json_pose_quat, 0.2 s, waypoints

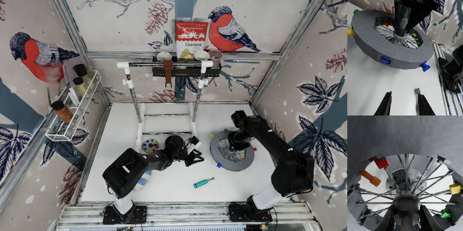R 299 -262 129, 1 0 -100, -92 -39 -1, 32. L 248 -74 121, 3 -94 -34, -90 -18 40, 33. Camera -93 87 894, 63 -2 -77, -1 -100 1
{"right": {"position": [0.299, -0.262, 0.129], "rotation": [0.005, -0.833, 0.553, -0.004], "gripper": 0.032}, "left": {"position": [0.248, -0.074, 0.121], "rotation": [0.478, 0.698, -0.428, 0.318], "gripper": 0.033}}

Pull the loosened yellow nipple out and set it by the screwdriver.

{"right": {"position": [0.297, -0.261, 0.130], "rotation": [0.008, -0.939, 0.344, -0.006], "gripper": 0.000}, "left": {"position": [0.253, -0.079, 0.113], "rotation": [0.404, 0.688, -0.468, 0.379], "gripper": 0.034}}
